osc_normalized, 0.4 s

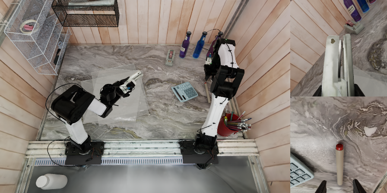R 396 -413 78, -18 0 -98, 0 -100 0, 33. L 362 69 112, 80 -58 -15, -53 -59 -60, 39. Camera -165 -12 924, 46 -1 -89, -1 -100 0

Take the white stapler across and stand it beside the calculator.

[-0.116, 0.229, 0.083, 0.049, -0.110, 0.138, 0.13, -0.067, -0.176, 0.004, 0.131, -0.273, -0.304, 1.00]
